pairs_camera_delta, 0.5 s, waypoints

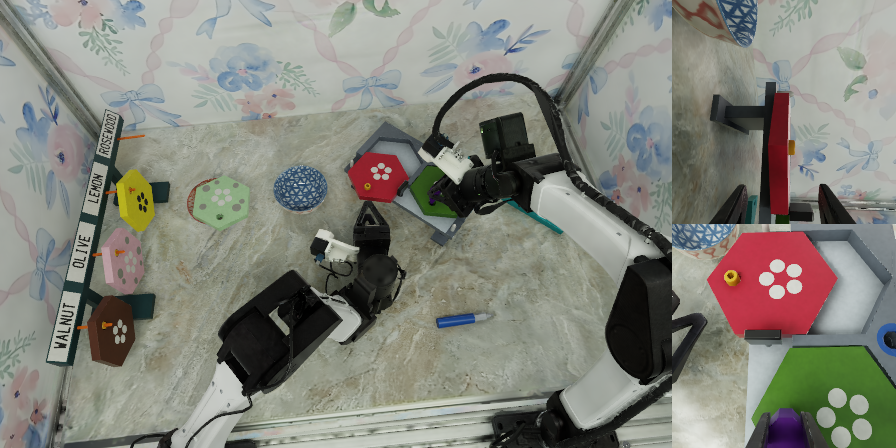R 195 -64 838, -48 4 88, 62 -69 37, 19. L 63 -22 869, -4 -86 51, -1 -51 -86, 46. Camera 853, -2 -47 -88

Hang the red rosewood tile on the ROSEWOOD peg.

R: position x=+0 y=+0 z=+0 rotation rx=+0.1 ry=+0.0 rz=+0.0 grip=-19 | L: position x=+2 y=-45 z=+31 rotation rx=+2.1 ry=-1.8 rz=-5.3 grip=-1
